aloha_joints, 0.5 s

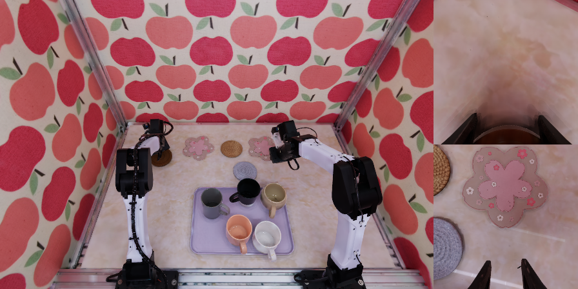R joints 15 116 86 -33 1 2, 472 -184 78, 43 10 -90, 21 -98 -1, 35. L joints 3 137 101 -22 -15 -25, 573 379 15, 51 29 -81, 53 -85 3, 68. Camera -128 77 882, 64 0 -77, 0 -100 0
[0.059, 2.385, 1.771, -0.378, -0.266, -0.442, 0.72, 0.257, 2.024, 1.495, -0.574, 0.011, 0.034, 0.37]

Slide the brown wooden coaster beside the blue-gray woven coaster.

[-0.079, 2.304, 1.628, -0.633, -0.392, -0.977, 0.72, 0.257, 2.024, 1.495, -0.574, 0.011, 0.034, 0.37]
